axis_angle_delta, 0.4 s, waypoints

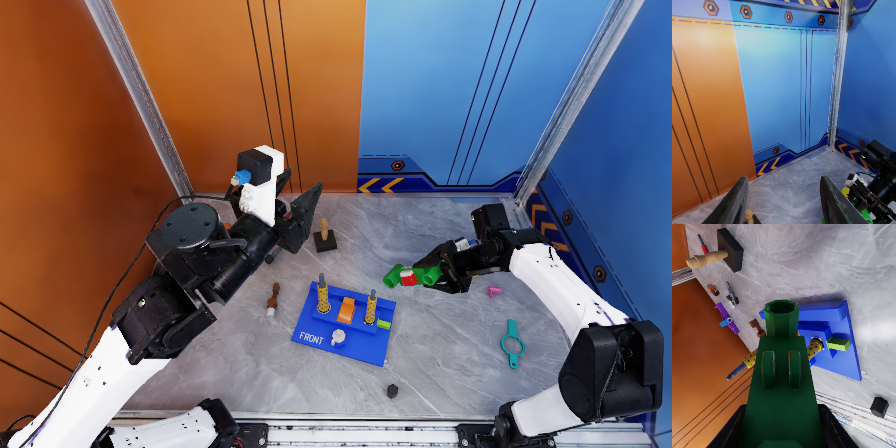R 307 -146 188, 16 72 -67, -53 -51 -68, 46. L 241 106 530, 85 -52 8, -51 -86 -5, 54. Camera -135 49 872, 66 1 -75, 1 -100 -1

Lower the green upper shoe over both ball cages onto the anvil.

right position: 1.0 1.0 -3.4; rotation: -0.36 -0.81 0.46 34.6; gripper: 0.0
left position: 6.4 -4.9 -11.3; rotation: 0.67 0.70 -0.25 35.9; gripper: 5.4
